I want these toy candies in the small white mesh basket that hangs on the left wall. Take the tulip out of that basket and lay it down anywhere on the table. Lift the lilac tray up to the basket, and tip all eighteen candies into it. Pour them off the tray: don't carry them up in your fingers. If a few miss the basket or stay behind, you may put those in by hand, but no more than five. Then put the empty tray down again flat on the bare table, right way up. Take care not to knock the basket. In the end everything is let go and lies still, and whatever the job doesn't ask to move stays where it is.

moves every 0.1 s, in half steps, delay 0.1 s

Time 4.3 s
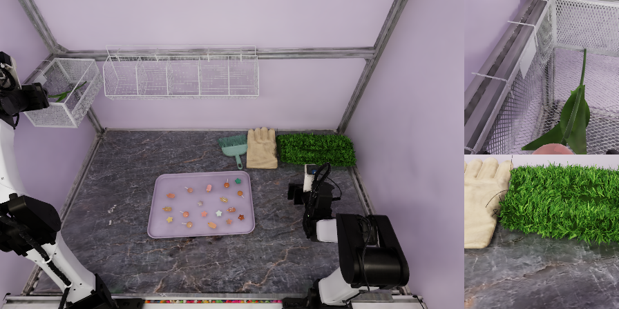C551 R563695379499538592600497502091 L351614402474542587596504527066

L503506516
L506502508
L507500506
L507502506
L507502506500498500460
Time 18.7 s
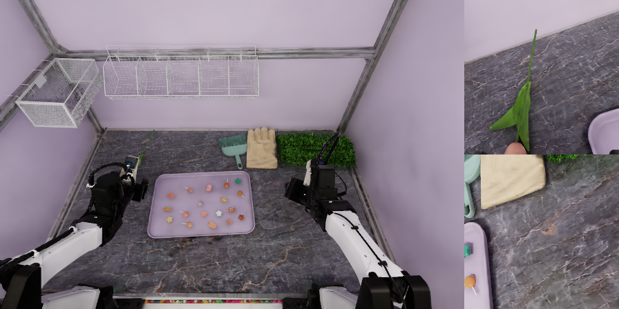C551 R549684364480569570590541486057 L415675374496536593594532492070

R433496436466506542494 L548494436473514528500
R434494433465506544490 L543496436473514528500
R433496431465506544493 L541502435472512530500
R433496431465508544490 L540506433470512531500
R431498430463508543493 L537504432471512533500
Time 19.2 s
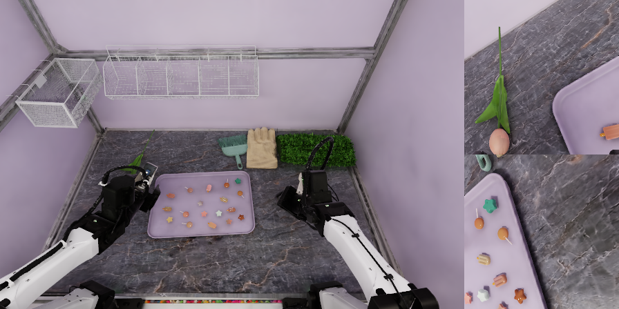C551 R538685352465575556578557474041 L428673363503547588586544474070

R438504432464506541492 L535502431473510532500
R445510433464506536495 L530498431475510531500
R459512444469506529495 L528502430475510531500
R468510455475504522500 L523504430477508530500
R480508472482502515500 L522514428475506531500
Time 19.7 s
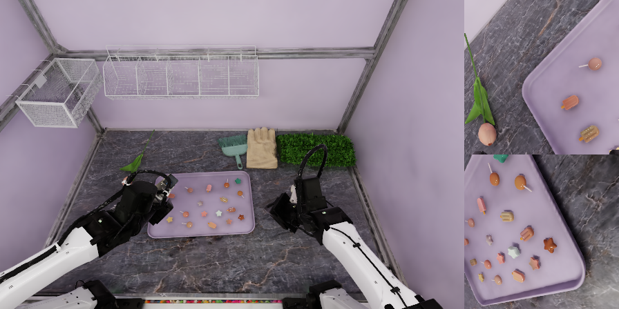C551 R527684342450574545563567461029 L442671351506558581572554456070

R489506481488500508500 L520520427475506531500
R493506484491500504500 L516522429476506533500
R493506485493498503500 L511520429477506532500
R494506487495498502500 L509518434478504530500
R494506487 L504514441482502528500
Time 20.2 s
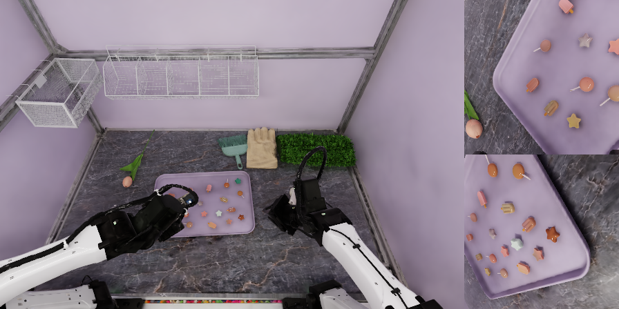C551 R525684340446573542558568456028 L453673337505570571553558438070

R497506488 L498512452485500525500
R498504492 L486506469490496518500
R500500496 L485502476492496517500
L486500478493496514500
L494500477493498514500
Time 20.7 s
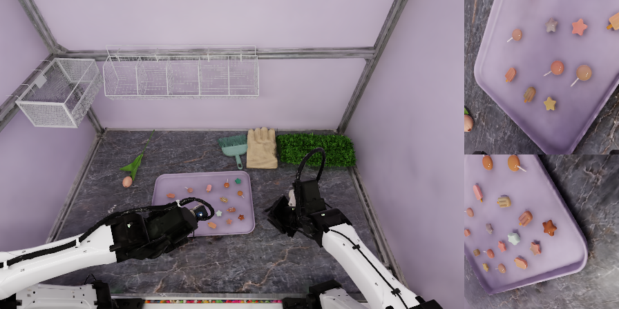C551 R524685338446574540558568455028 L457676330502576565544558431070

L492500477495498513500
L489500481495498513500
L487498486496496511500
L488498488496496511500
L489498485497498512500
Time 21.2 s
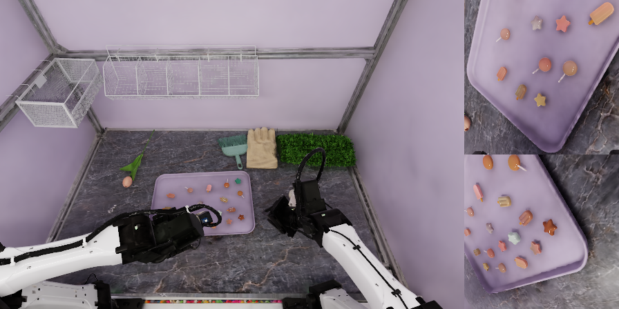C551 R524685338445574540558568455028 L459676326500578562540557428070

L489500485496498511500
L486498489498496510500
L482496495499494507500
L483496497499494507500
L483496497499494507500
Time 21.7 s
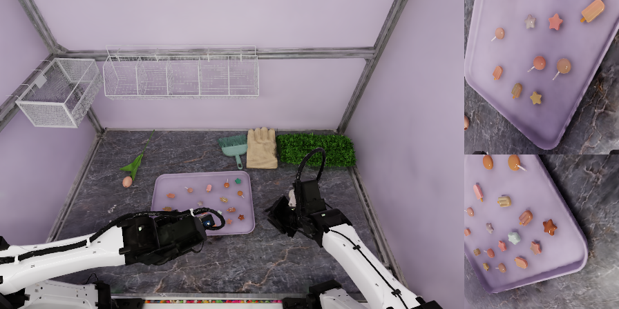C551 R524685338445574540558568455028 L460677325499579561538557427070

L483496497499496507500
L486496498501496506500
L488498499
L493498499
hold
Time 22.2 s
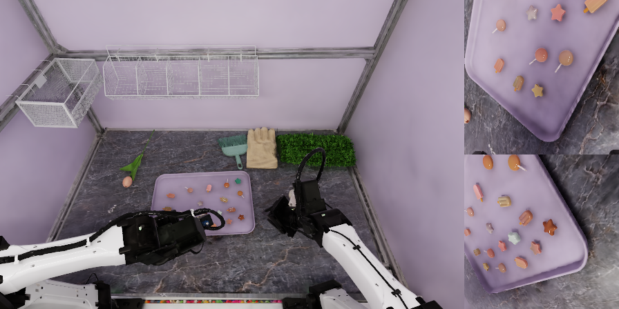C551 R524685338445574540558568455028 L458676324496579561538558427070

hold
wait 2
R498508501498496496500
R496518502497490493500
R491538504493480484500
R486554504490470478500
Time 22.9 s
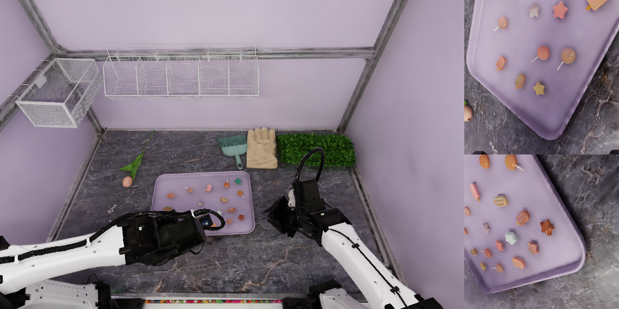C551 R524687338446575538560566455028 L457676324495579561538558428070

R483558506490462474500
R483554512493458470500
R483550516498462472500
R481550517500466476500
R481550515503478483500
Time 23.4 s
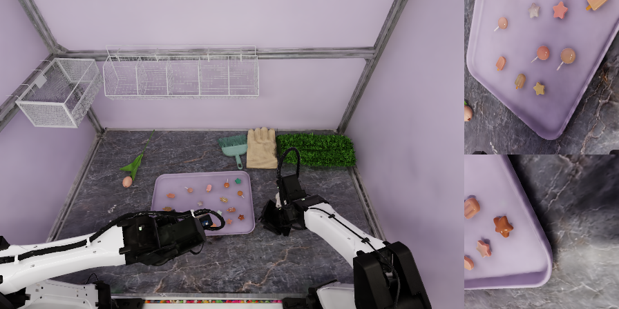C551 R521701337452586517578551463028 L457676324495579561538558428070

R475544522507486490500
R471542529509492496500
R473546528508496498500
R479548521
R482544515
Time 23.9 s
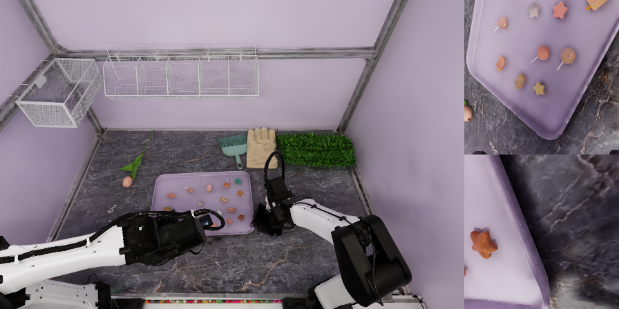C551 R517709339455588513583547471028 L457676324495579561538558428070

R489530514
R492520512
R497516508
R501516502
R501516497497502497491
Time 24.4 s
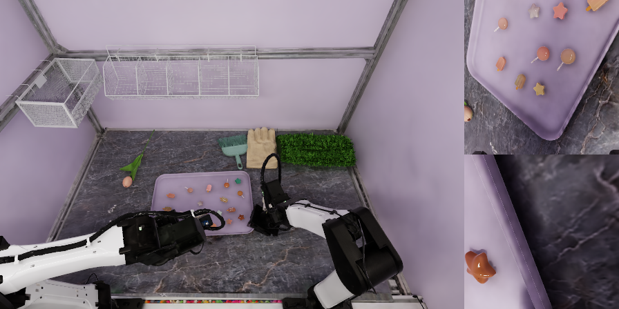C551 R515714342454587516583549473028 L458676324495579561538558428070

R503516497496502495491
R502514495496502495495
R501512497
R503512497
R503510497
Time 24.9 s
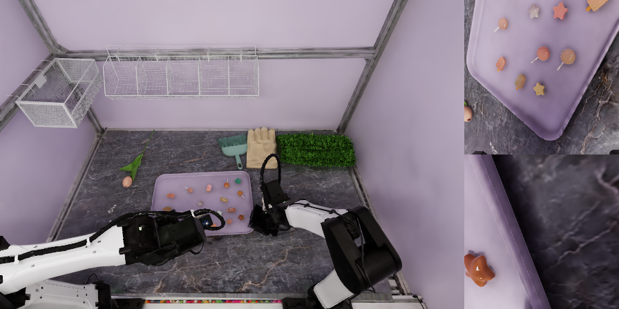C551 R514714342454587516583549472020 L458676324495579561538558428070

R502510495497502497493
R502510495497502497493
R502508495
R502508495
R502506495
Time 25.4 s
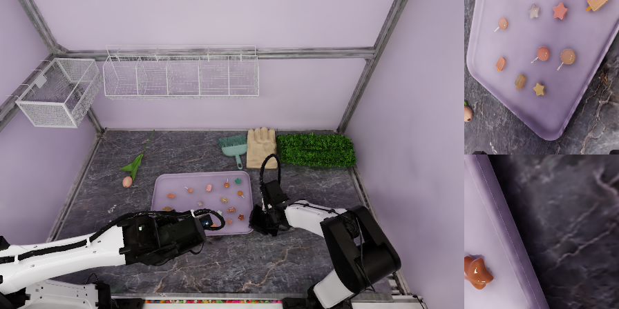C551 R514714342455588516583548472013 L458676324495579561538558428070

R502506495
R502506495497500497488
R502506495497500497488
R500504496
R500504496
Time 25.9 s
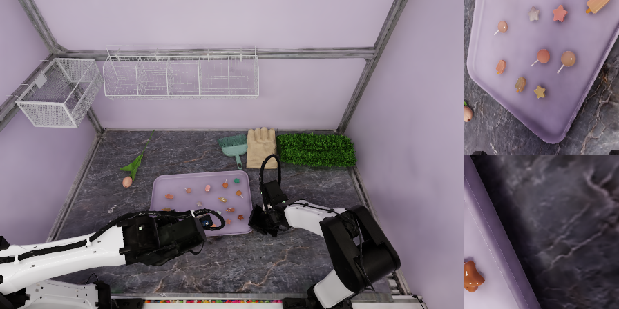C551 R515715342456588516583547470004 L458676324495579561538558428070

R500504496
R500500496
R500496496
R500488496497498497497
R500478496496498495497
R501468497493496494497
R498456501493496494497
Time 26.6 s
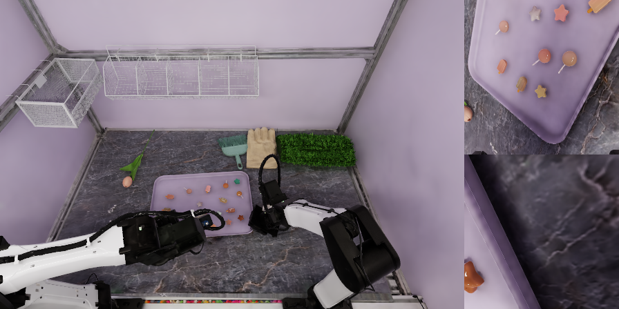C551 R515715341458590515584544469004 L458676324495579561538558428070

R494446507491496500498
R493440510487496501498
R493438510486496502498
R495438509484496503498
R494440505482496504498
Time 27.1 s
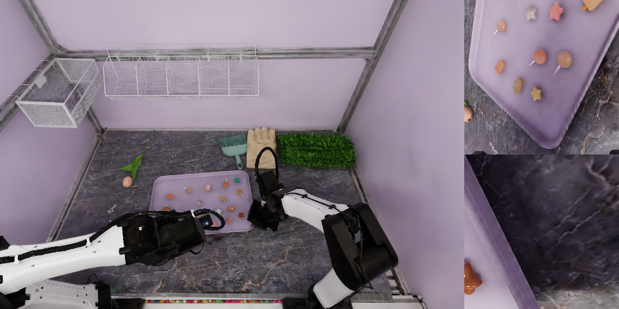C551 R515709342462592507586538466004 L458676324495579561538558428070

R497442503483496506498
R496450502485498507498
R497456499488498508498
R497464499493498508498
R497468499495498509498
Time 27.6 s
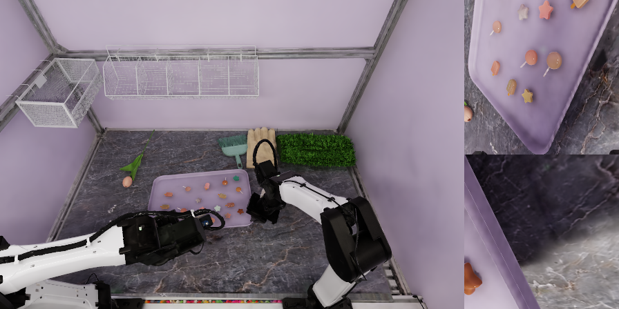C551 R515703343464593499587534464004 L458676324495579561538558428070

R498472501497498508498
R496472502499498507498
R496472502499498507498
R496474502500498509498
R495476504502498508498
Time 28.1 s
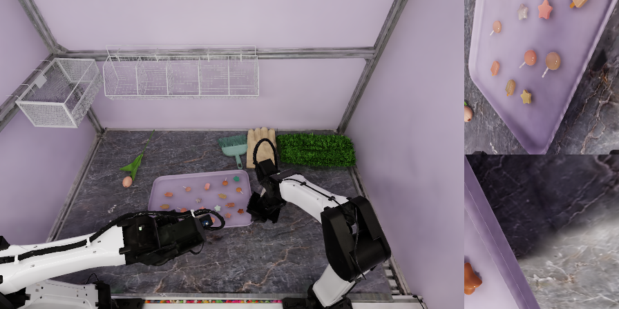C551 R515702342463593497587533463004 L458676324495579561538558428070

R494480505502498508498
R492482506503498507498
R490486507505498506498
R491488509505498506498
R491490509507498506498
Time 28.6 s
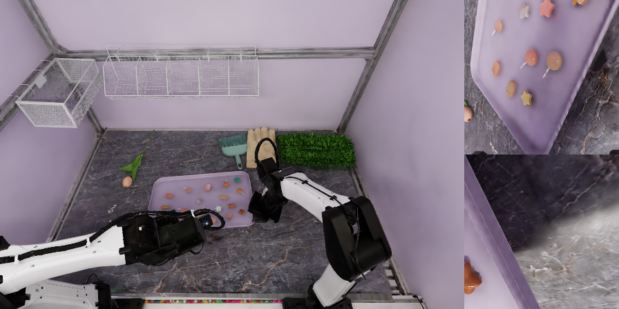C551 R516701341463593494587532462004 L458676324495579561538558428070

R491490509507498506498
R491490509507498506498
R492490510507500506498
R492490510507500506498
R491492509505500506498
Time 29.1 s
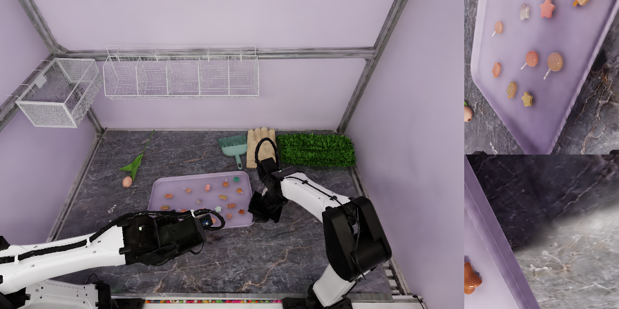C551 R516701341463593494587532463004 L458676324495579561538558428070

R491494509504500505498
R493496508
R496498506
R497500503
R497500503
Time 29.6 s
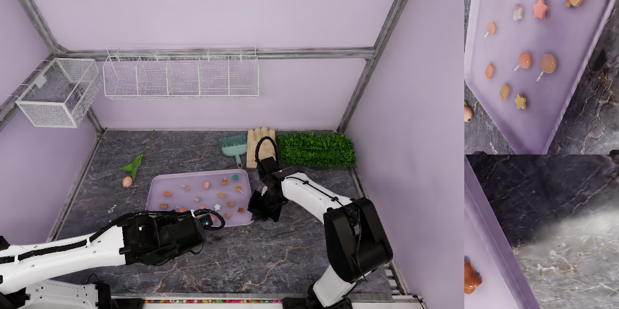C551 R515700342461592496586535463004 L458676324495579561538558428070

hold
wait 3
L498504501503502503500
L496510502507504506500
L493522503517508512500
L485534505527512521500
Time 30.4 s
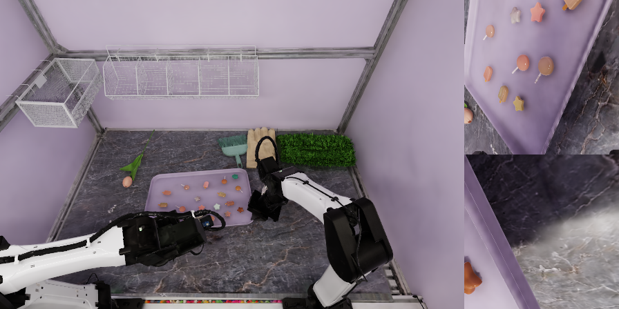C551 R515700342461592496586535464004 L458676324496579562537559428070

L479540507536514525500
L479536512543514527500
L481532517546514523500
L482532519546514523500
L481536520542512520500
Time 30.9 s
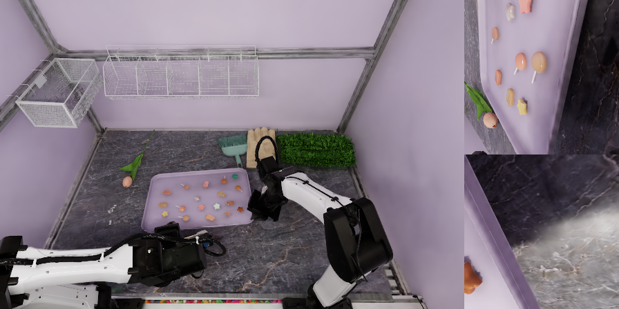C551 R515700343461592497586535464004 L455686323493565576518576437070

L481538517539510517500
L485532516529508511500
L491526515522504505500
L496518520516502501500
L497518521513500500500
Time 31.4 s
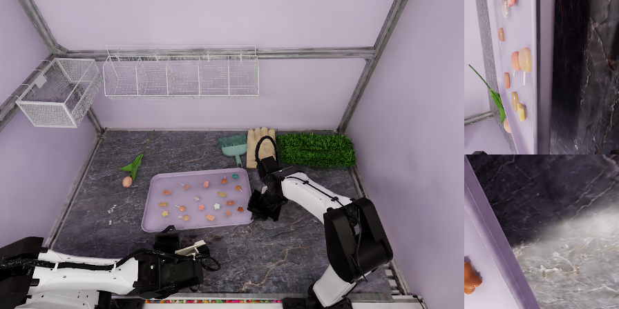C551 R515700343461592497586535463004 L452694325493552585506586449070

L493516527509500500500
L489516534507498501500
L489516538505498502500
L491518539
L493522538
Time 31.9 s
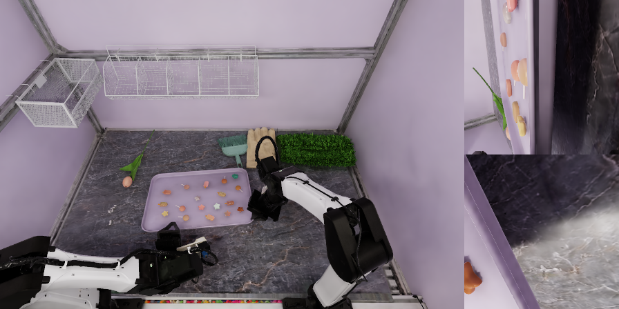C551 R515700343461592497586535463004 L452697330493548588506588453070

L495522533
L498520525
L499518522
L498516519
L493518519
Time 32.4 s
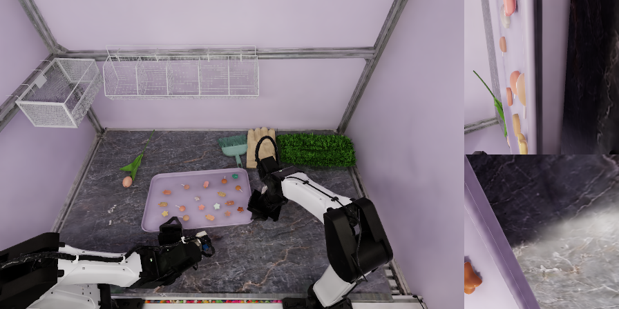C551 R515700343461592497586535463004 L452699335493547588505588453070

L492518517
L492518517
L491516515
L493514510499500498475
L494512505499500498475
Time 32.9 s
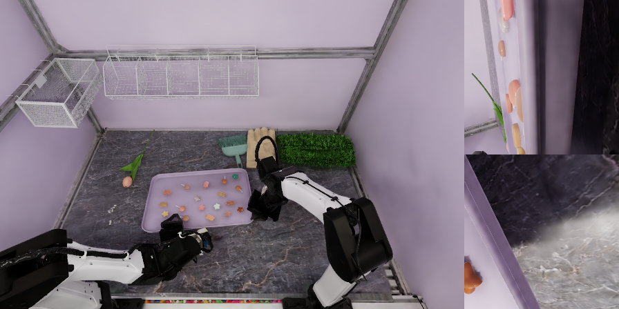C551 R515700343461592496586535463004 L452701339493547588504588453065

L492510502499500498486
L489510501
L487510500
L487510500
L491508500498498501460
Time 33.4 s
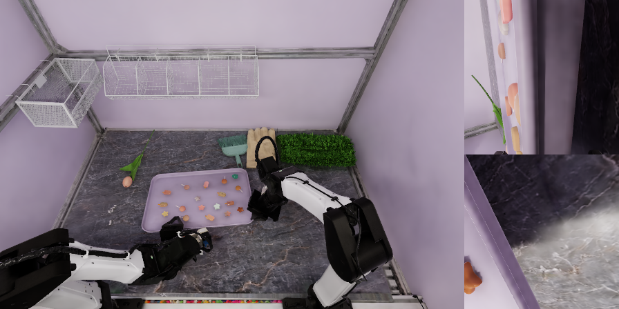C551 R515700343461592496586535463004 L452702339494547588504588453046

L496502502499498498460
L500500500499498498475
L500502500500500500490
L500502500500500500490
L500500500500500500490
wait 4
R500500500500500500526
R500498500500500500526
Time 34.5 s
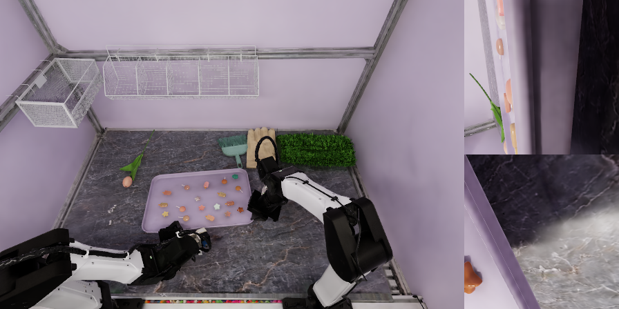C551 R514700343460592496586536463007 L451702339494547588505588453012

R504502498499500498518
R514510492498500492500 L503490503
R516512491497500493500 L504490505
R516512491497500493500 L504490505
R520500491502500495500 L502490505
R523488492506500499500 L502490504
R541464492515506504500 L502490505
R552444494524510509500 L502490504505498496490
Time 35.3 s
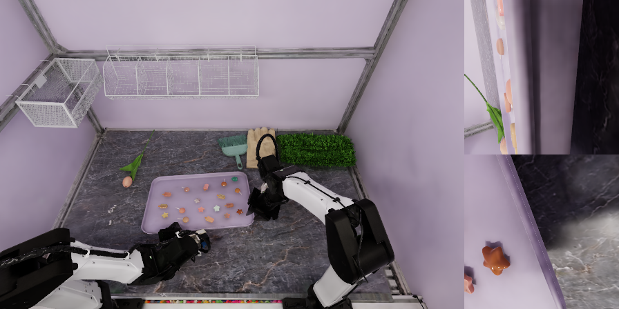C551 R514697344457590500584541465028 L451704339493549587503587451012

R546458490517508508500 L502490504504496494490
R553468487511514504500 L502490504505496496490
R562480483504522500500 L500488504506496495490
R568488480499524498500 L500486504506496495490
R573478478499530498500 L499482503509498496490
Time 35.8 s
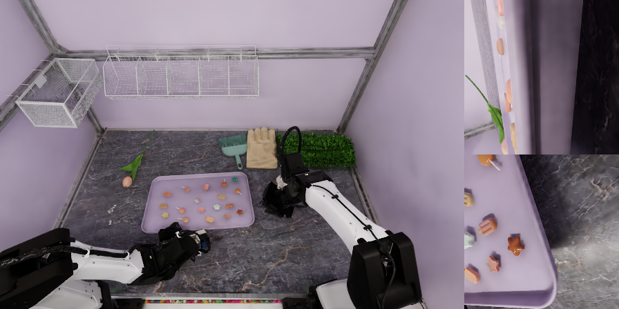C551 R523685345452586518578551464028 L451704339493549587502587451012

R578478478499532498500 L499478503511498495490
R576486474495532498500 L498476501511498495490
R575482472492530497500 L498470501514498496490
R573478473490526498500 L498464501515500495490
R564480475490522498500 L498464501515500495490
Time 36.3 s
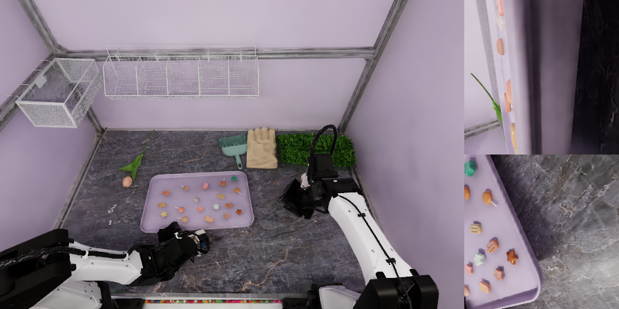C551 R537677345456583533569555453028 L450702339493546588500589454012

R550470479493512499500 L492456502515500495490
R535468480495504498500 L488448503517500494490
R520480482493500499500 L480440505515502495490
R510494482493498499500 L477440506513500494490
R503506483491498500500 L478448506511500495490
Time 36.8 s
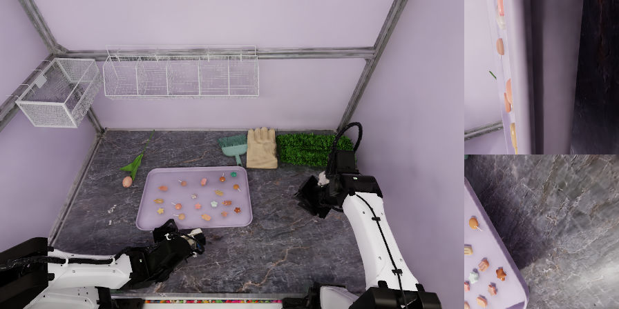C551 R546671344459584536564555447028 L448695339495540591499592460012

R504508485491498500500 L481468506505498498490
R504506489493500499500 L481480502
R505506491493500499500 L481486502499500503490
R504504494 L483482501
R503504497 L486480504
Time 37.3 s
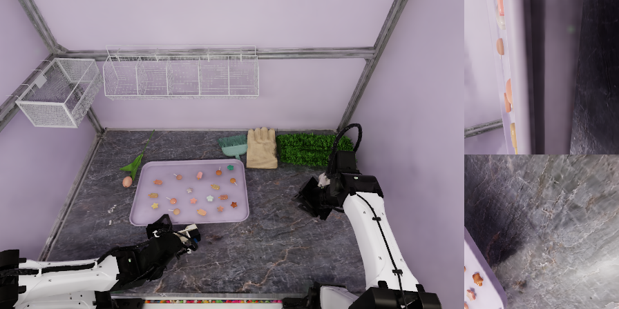C551 R546671342458584534565554446028 L445689339495537593499593463012

R502504499 L492482502500504496490
R502502499 L494484501500504496490
L496484502499506494490
L498490501499506494490
L503496501498506495490
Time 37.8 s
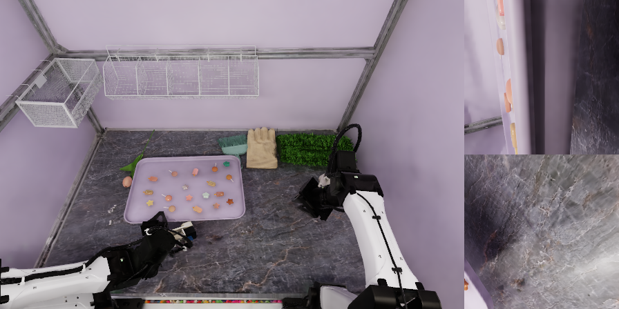C551 R546672342458585532565553445028 L442685340494535593499594465012

L506500499498504495490
L509502500497504493490
L509500500498504492490
L509498500498504490490
L509498500498504490490
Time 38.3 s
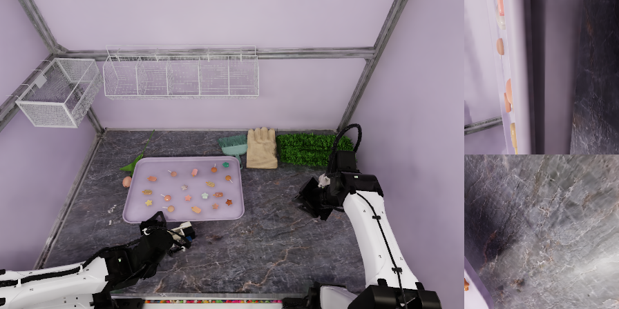C551 R546672342458585532565553445028 L441686340494536593497593464012

L507496501500502491490
L505496502501500493490
L503496501
L501496502
L501496502
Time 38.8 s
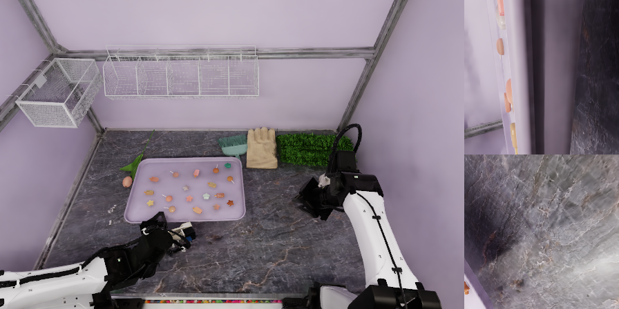C551 R546672342459585532565552445028 L442686340496537593499593463012

L501496502
L501496502
L501496502
hold
hold
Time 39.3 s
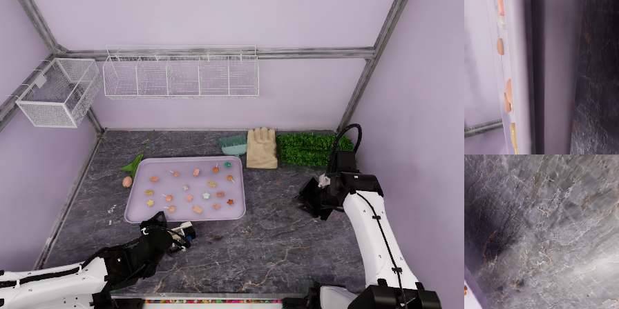C551 R546672342459585532565552445028 L442686340497537593500593463012

hold
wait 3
L496492502
L495482504
L488460508
L483444512499504503490
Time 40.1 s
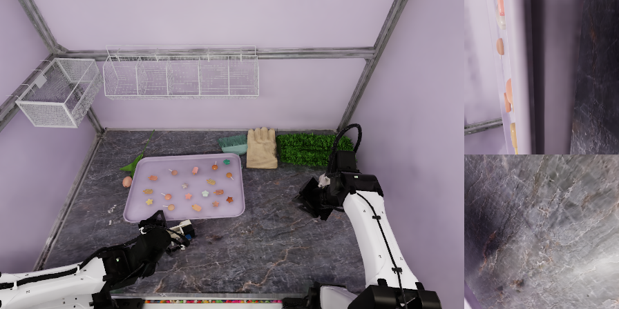C551 R546672342459585532565552445028 L442684340496536593503593464012

L481414520497506503490
L479394525497508503490
L479384525495510504490
L478386523494512507490
L479394521491514509490
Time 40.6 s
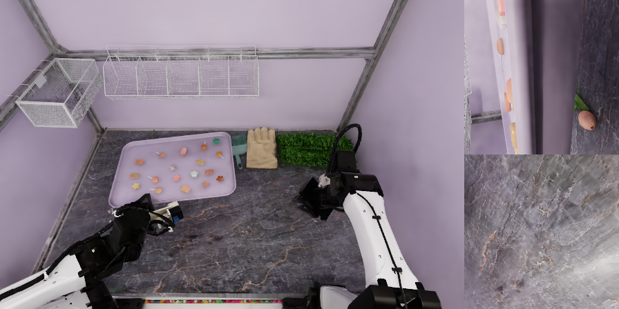C551 R546672342459585532565552445028 L435667345495533594508594468012

L481398520491516509490
L483398521491518509490
L486394522492518506490
L488392523492520506490
L491392524491520504490
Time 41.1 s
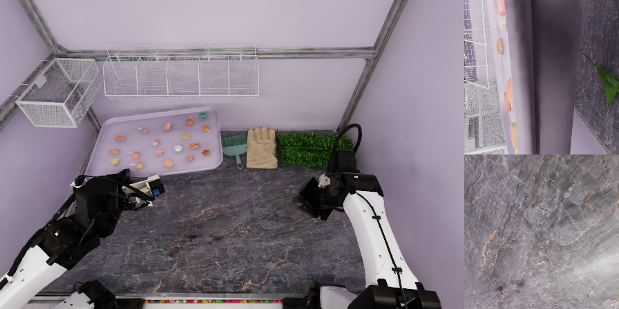C551 R546672342459585532565552445028 L425641351493533594509594468012

L493392523493522503490
L495392522494522501490
L495392522494522501490
L496390524494522501490
L494392525496522500490
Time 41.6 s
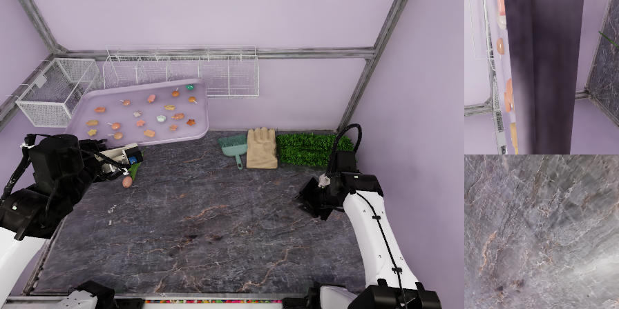C551 R546672342459585532565552445028 L417617357493534594510594467012

L495396527496522500490
L491414533495522498490
L487430539493524499490
L481462550492524497490
L478484558492524497490
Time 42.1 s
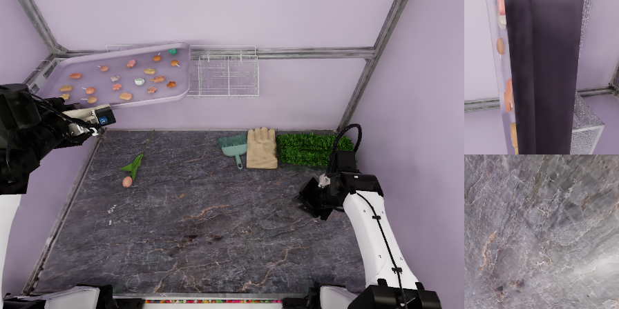C551 R546672342459585532565552445028 L407595364493532594511594469012

L496502548492524497490
L499506551494524496490
L500502548498524495490
L496492548502524495490
L502488539505520496490
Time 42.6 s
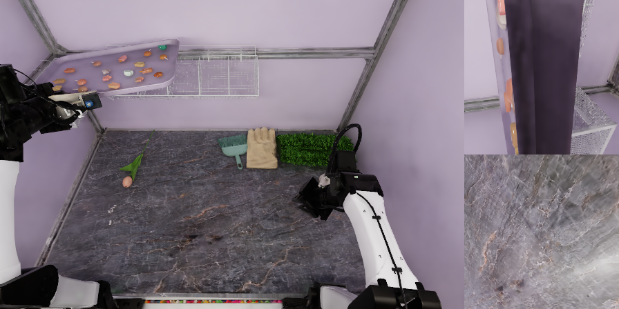C551 R546672342459585532565552445028 L398597374495538592514592463012

L510488535505522498490
L514486531505522498490
L513480529507522497490
L512482527507520497490
L515486524505520498490
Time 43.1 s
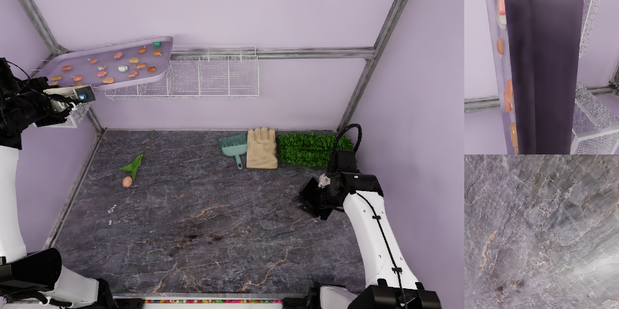C551 R546672342459585532565552445028 L393597380496539592515591462012

L519488522506520499490
L519486522506518499490
L517488523506518499490
L515486524506518499490
L515486519508518498490
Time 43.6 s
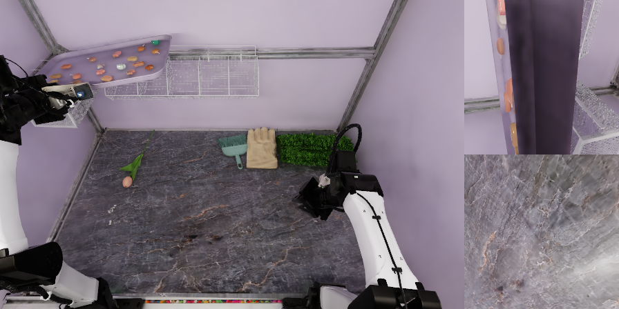C551 R546672342459585532565552445028 L392598382497539592515591462012

L520484515508518498490
L526484513508518498490
L527484512508518498490
L527484512506518499490
L527484512506518499490
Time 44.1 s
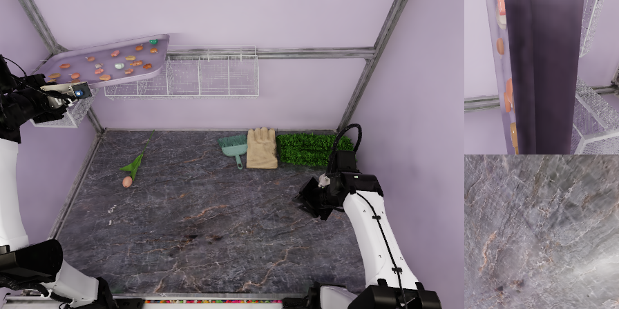C551 R546672342459585532565552445028 L390598383497539592516591462012

L525486511506518499490
L521490508504514498490
L515494504502510499490
L510496502502506499490
L504502500
